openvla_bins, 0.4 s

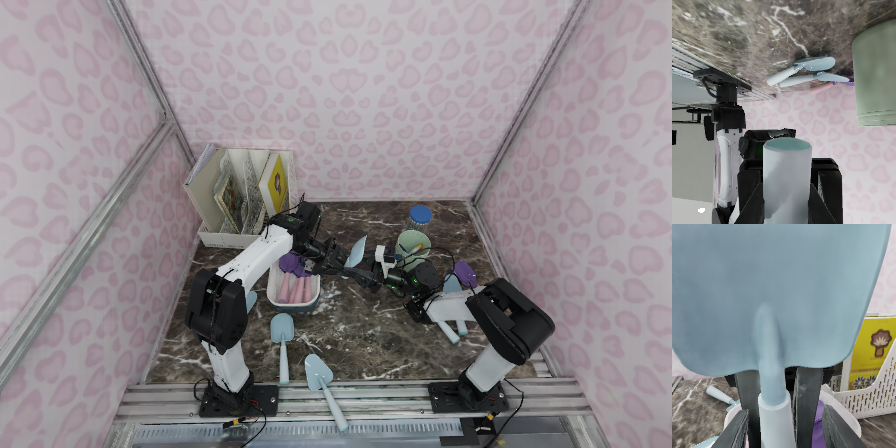R 41 103 759, -94 -34 0, 27 -75 60, 44. L 33 128 787, 82 50 29, 26 -76 60, 24. Camera 894, 1 -64 -77

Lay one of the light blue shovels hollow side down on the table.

156 140 140 120 139 127 126 121 126 125 137 127 138 0
